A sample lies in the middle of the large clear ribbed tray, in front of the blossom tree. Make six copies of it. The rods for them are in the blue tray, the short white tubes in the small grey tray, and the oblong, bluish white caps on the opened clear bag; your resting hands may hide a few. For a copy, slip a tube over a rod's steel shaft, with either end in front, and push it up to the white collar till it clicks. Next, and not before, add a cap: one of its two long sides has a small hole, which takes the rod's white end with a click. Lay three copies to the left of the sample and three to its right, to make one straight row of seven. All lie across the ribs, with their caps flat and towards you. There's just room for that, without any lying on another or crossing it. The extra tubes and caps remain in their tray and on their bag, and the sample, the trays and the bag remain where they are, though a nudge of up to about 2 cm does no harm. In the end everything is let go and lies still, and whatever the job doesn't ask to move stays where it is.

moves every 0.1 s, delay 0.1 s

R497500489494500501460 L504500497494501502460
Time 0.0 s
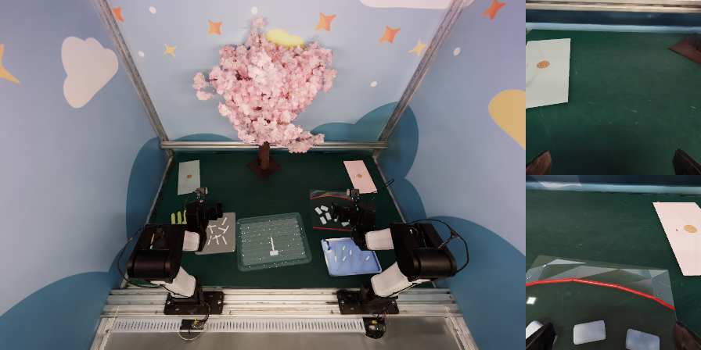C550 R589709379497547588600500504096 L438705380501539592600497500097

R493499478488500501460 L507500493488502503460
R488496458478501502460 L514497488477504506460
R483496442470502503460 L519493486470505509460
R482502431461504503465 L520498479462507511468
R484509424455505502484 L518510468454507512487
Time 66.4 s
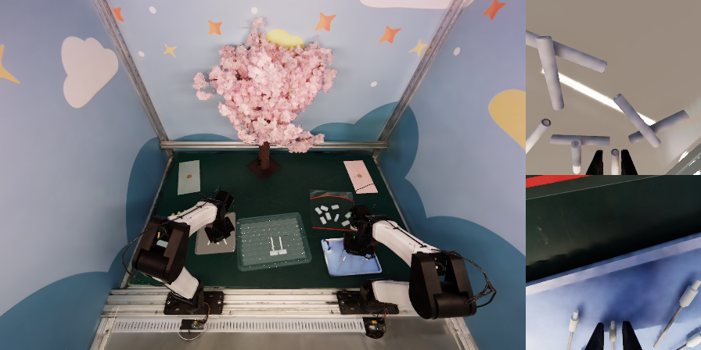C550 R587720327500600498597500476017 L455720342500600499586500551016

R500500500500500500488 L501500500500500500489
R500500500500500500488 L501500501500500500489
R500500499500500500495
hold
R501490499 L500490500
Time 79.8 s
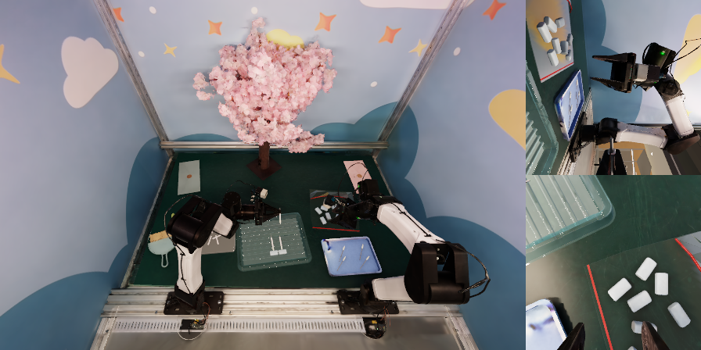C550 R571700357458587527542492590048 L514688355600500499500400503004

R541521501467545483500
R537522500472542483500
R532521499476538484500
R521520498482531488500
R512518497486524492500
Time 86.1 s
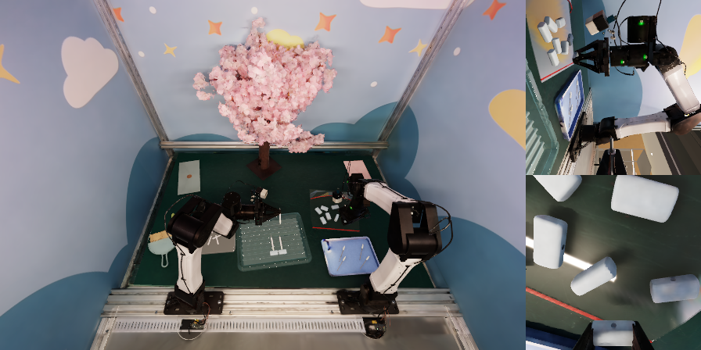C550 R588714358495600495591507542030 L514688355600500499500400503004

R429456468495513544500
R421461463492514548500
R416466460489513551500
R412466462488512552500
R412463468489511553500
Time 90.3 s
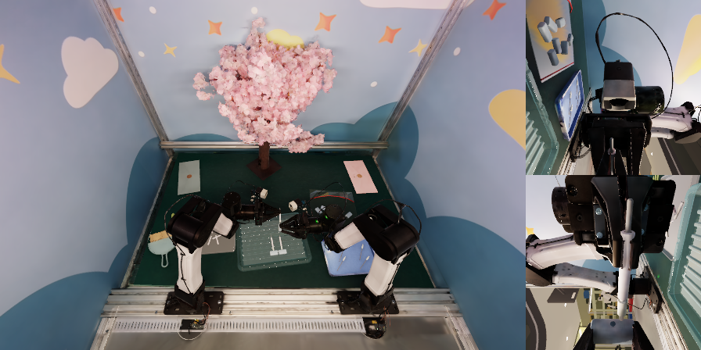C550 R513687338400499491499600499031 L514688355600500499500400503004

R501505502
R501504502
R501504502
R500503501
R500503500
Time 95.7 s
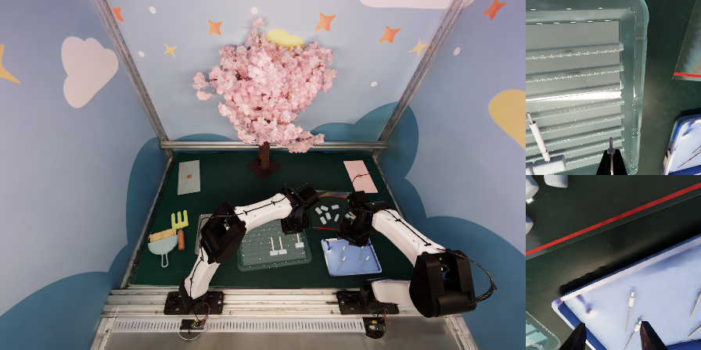C550 R580709334492600503589509455046 L532708343519598501598481509004

R502521489496505496500 L472519495499495518500
R497518492496503501500 L476517496499496513500
R493514493496502503500 L479517496499497511500
R491507495497501504500 L482514496499497510500
R491504494496501505500 L484511496499497509500
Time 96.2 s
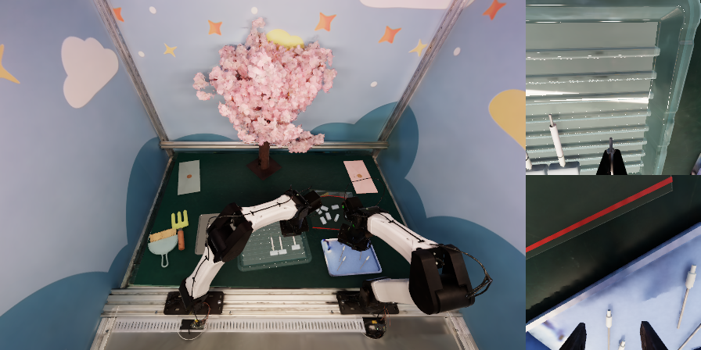C550 R583715332503600502587498451046 L529711343507600502599492512004

R491503491496500505500 L485509496499498508500
R491503490495500505500 L485508496499498508500
R491503489495500505500 L485508496498498508500
R491502489495500505500 L485508496498498508500
R491502489495500505500 L485507495498498508500
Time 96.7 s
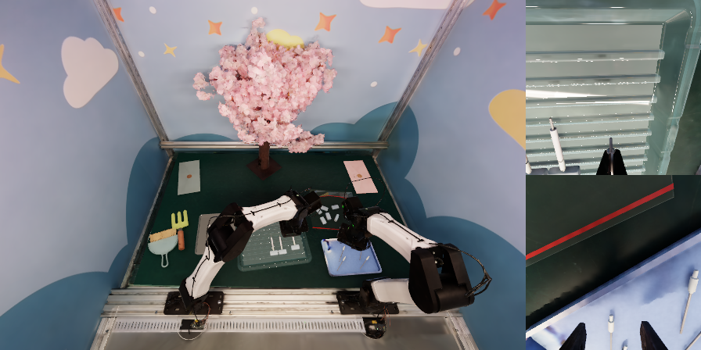C550 R583716333503600503587499450046 L528713343506600502599494513004

R492502491495500504500 L488505496498499506500
R494501493496500503500 L492502497499499504500
R497501496 L496500498
R499500498 L498500499
hold
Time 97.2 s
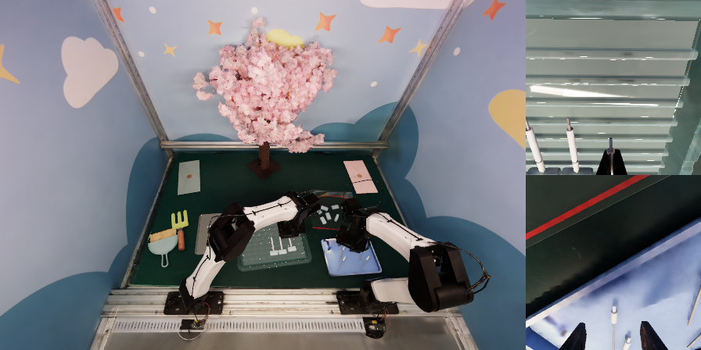C550 R581717331499600499587500450046 L525714342500600501599500514004

hold
hold
hold
R501499501501500499470 L500502501
R501499501501500499470 L499504503
R501499501501500499484 L499506503
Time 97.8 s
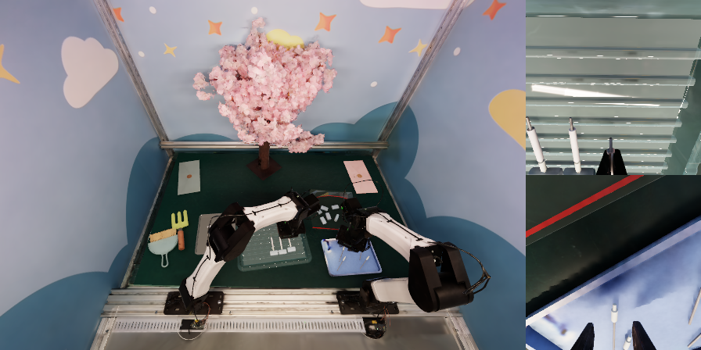C550 R581717330498600498587500450025 L524715342499600500599501515004

L501507504
L503508505
L503508505
L503509505
L502507505
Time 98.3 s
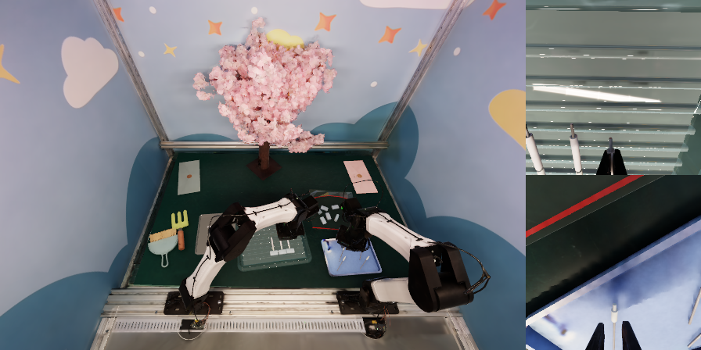C550 R581717330499600498587500450017 L523717341498600500599502515004

L503505505
L503503505
L503503505
L503503505
L503503505
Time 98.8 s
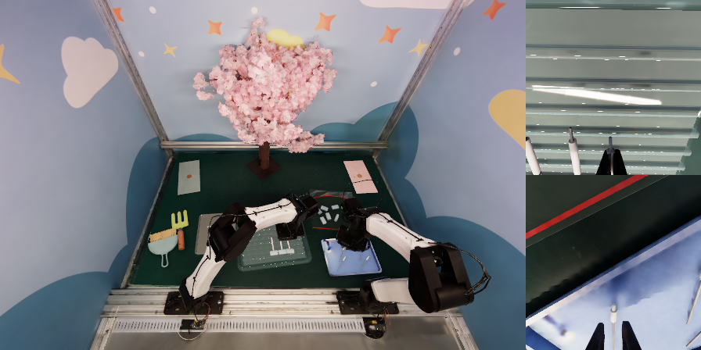C550 R581716331499600499587500450017 L523718341498600500599502515004

L503503504
L502503502
L501502501
hold
L500498501
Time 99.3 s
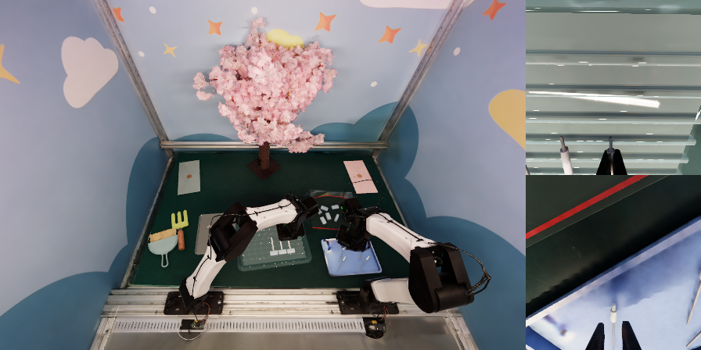C550 R581716331499600499587500450017 L524720342499600501599500514004

L500498501
L500498501
L500498501
L500498500
L500498500
L500498500
L500498500
L500498500500500500513
L500498500500500500513
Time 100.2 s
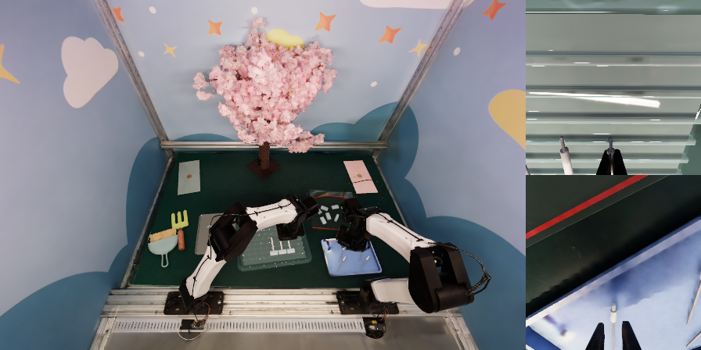C550 R581716331499600499587500450017 L524720342500600501599500514006

L500498500500500500508
L500498500
L501498500
L501498500
L501491500
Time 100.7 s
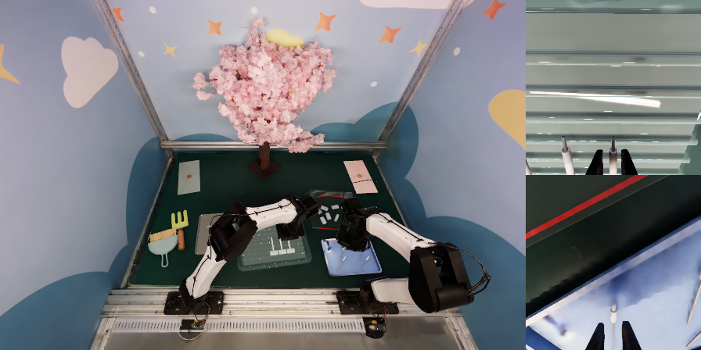C550 R581716331499600499587500450017 L524719342499600500599501514016

L501484500
L501472500
L500464499
L489461499500494499500
L478462499499489498500
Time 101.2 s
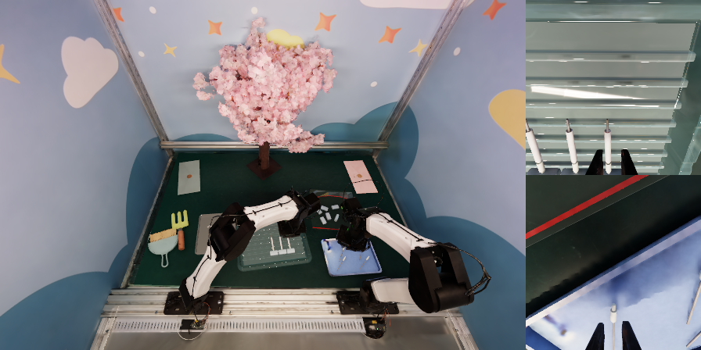C550 R581716331499600499587500450017 L525713343499600501599501514016

L451466503498478496500
L430471506497470494500
L416481507496464494500
L419488510497462492500
L426497511497463491500
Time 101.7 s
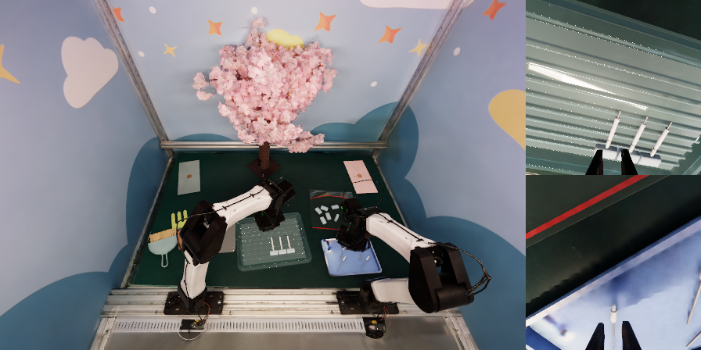C550 R581716331499600499587500450017 L500703346502600497590500544016

L428502510497464491500
L428506511497465492500
L428508511497465492500
L437511509497469493500
L446513508497473494500
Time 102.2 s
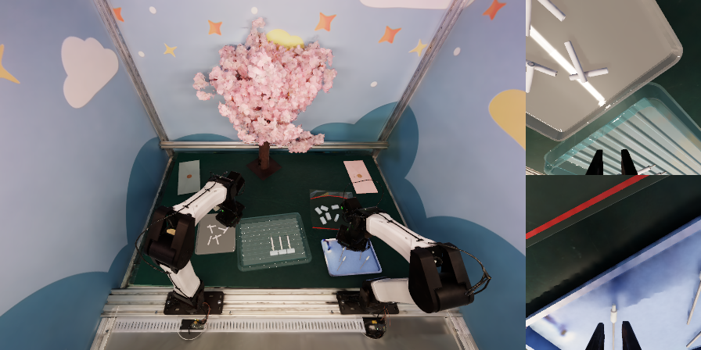C550 R581716331499600499587500450017 L468705351510599493560500580016

L464515505498480495500
L477516503499485495500
L492521500499492496500
L500524499499496497500
L503522499499498498500
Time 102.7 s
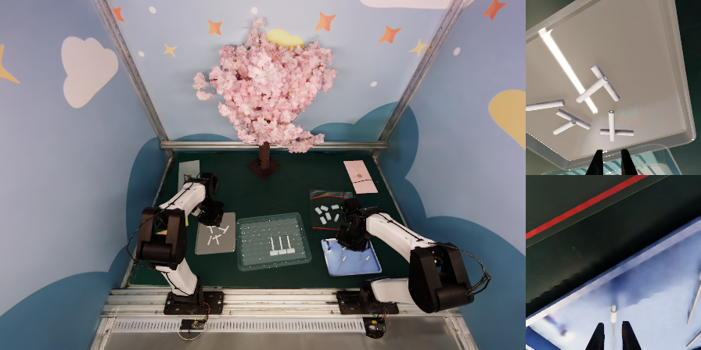C550 R581716331499600499587500450017 L450710354515599494535501594016

L503518499
L503511499
L503508499
L503507497
L502507496
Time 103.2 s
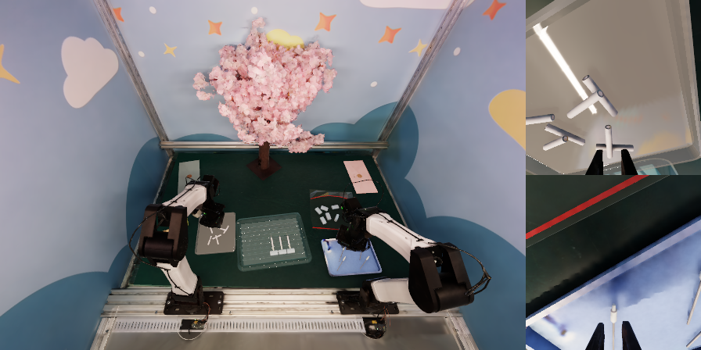C550 R581716331499600499587500450017 L450714355516599494535500594016

L502507495
L502506495
L502505496
L502503499
hold
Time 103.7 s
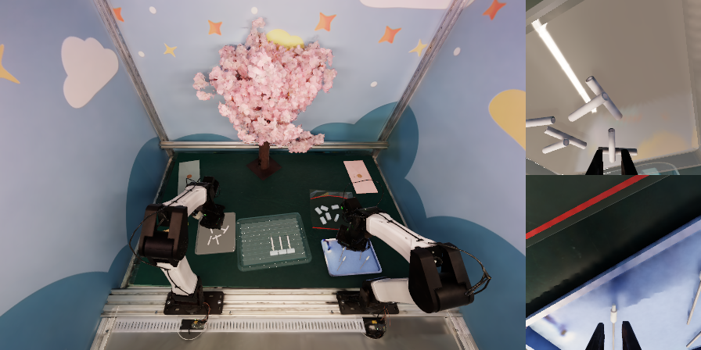C550 R581716331499600499587500450017 L450715354517598493534501594016

hold
hold
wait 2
R501504501 L501503499
R501506501 L502506499
R502507501 L502507499
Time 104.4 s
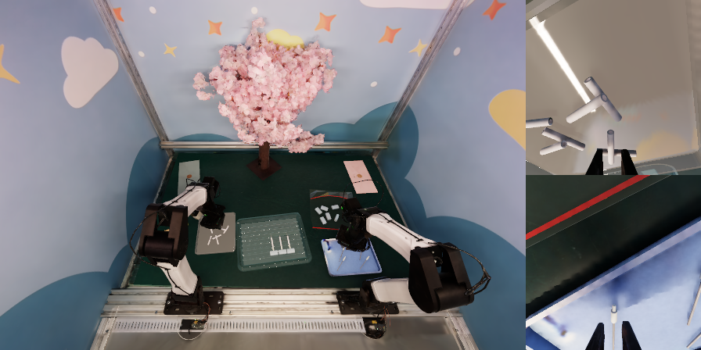C550 R581717331499600499587500450017 L451716354517598493533501594016

R502508502 L502507501
R501510502 L502507502
R501510500 L502506502
R501510499 L502506500
R501506500 L502503500
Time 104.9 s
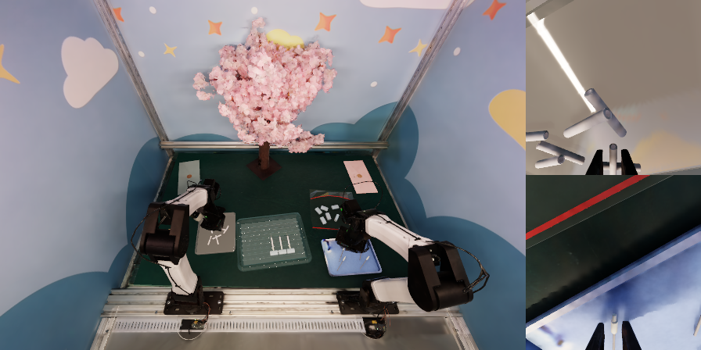C550 R581719331499600500587501450017 L451719353517598493533501595016

R501504500 L502502500
R501504500 L502500501
R502504500 L502500501
R502503499
R501503499
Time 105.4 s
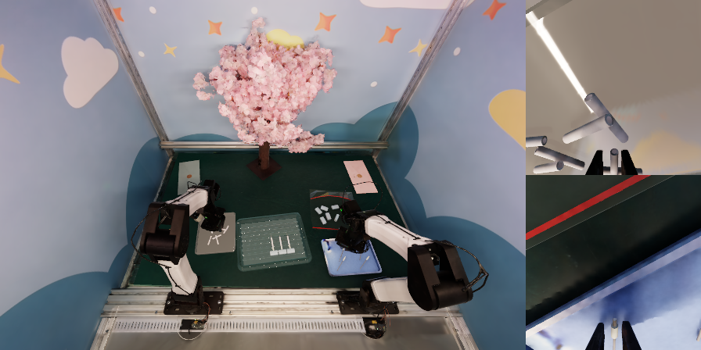C550 R581720331499600500587501450017 L451720353517598493532501595016

hold
hold
hold
hold
hold
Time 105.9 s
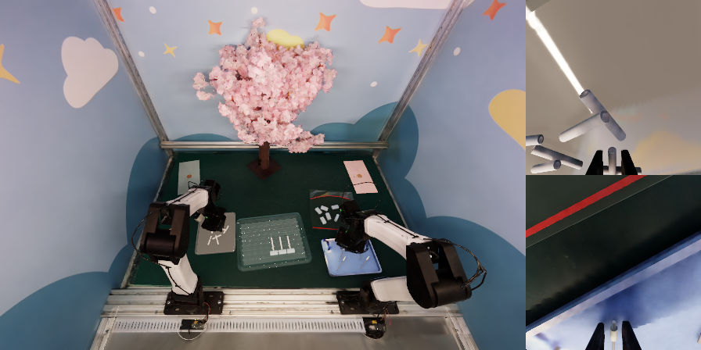C550 R581720331499600499587500451017 L451720353517598493533501594016

hold
R500500500500500500489 L500500500500499500489
R500500500500500500489 L500500500500499500489
R501500499499501500495
R501500498
R501490498 L500490499
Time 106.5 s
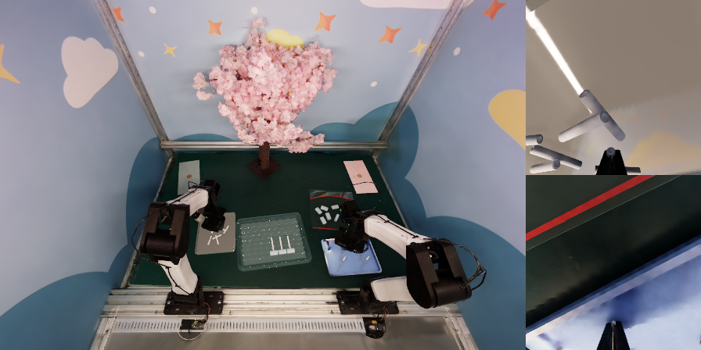C550 R581720331499600500587501451004 L451720353517598493533501595004

R501480498 L500480499
R499474500502492503500 L503474501501503496500
R495470506507484508500 L505469505503506492500
R483468510514469515500 L514466510506511486500
R471467512517457520500 L521465512507516481500
R461468515522448523500 L527466515509518477500
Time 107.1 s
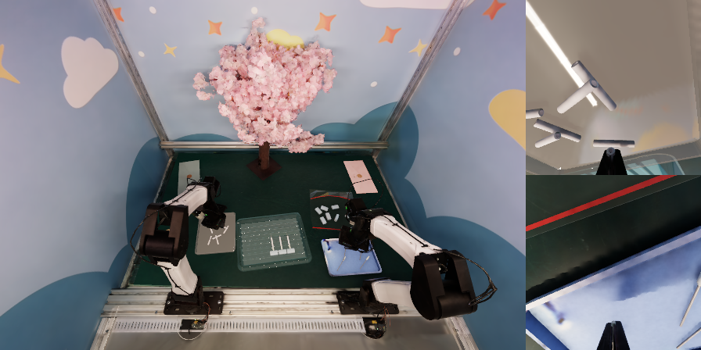C550 R581714330493600502593507465004 L454714354524597492538498593004

R456470517526444524500 L531467516510520475500
R453471519531443524500 L534471517511520474500
R450473520536443523500 L536475517511520473500
R449475519539445522500 L537478517512519473500
R449476517542446522500 L538478518514519472500
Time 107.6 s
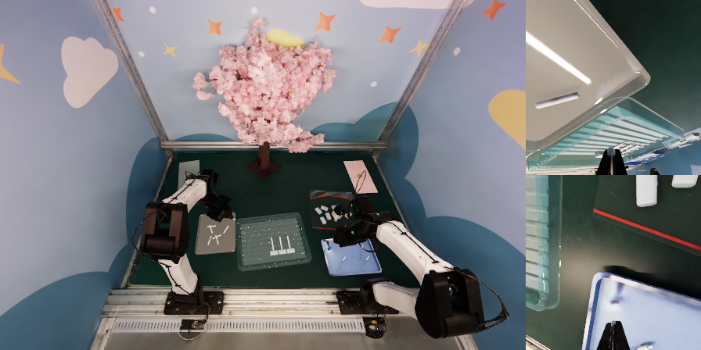C550 R568707335463592514590531531004 L465706360549587494553476581004

R449475519546447521500 L539476522517518472500
R448473519549448521500 L541475525520517472500
R447470519553449520500 L543475525521516471500
R446469518555451520500 L543475525522516471500
R447469517557453519500 L543475526523514471500
